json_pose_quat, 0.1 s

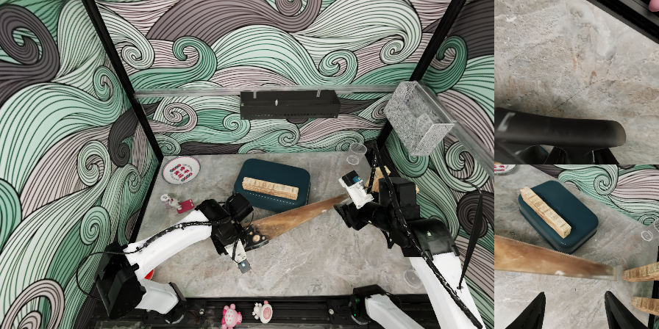R 232 -239 304, 71 27 -65, 48 -86 16, 60. L 168 101 137, 4 -16 -99, -48 86 -16, 27. Camera -141 35 897, 67 3 -74, 1 -100 -3
{"right": {"position": [0.232, -0.239, 0.304], "rotation": [0.033, -0.870, -0.259, -0.419], "gripper": 0.060}, "left": {"position": [0.168, 0.101, 0.137], "rotation": [0.000, 0.248, -0.965, 0.082], "gripper": 0.027}}

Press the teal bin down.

{"left": {"position": [0.172, 0.131, 0.110], "rotation": [-0.048, 0.236, -0.970, -0.009], "gripper": 0.000}}
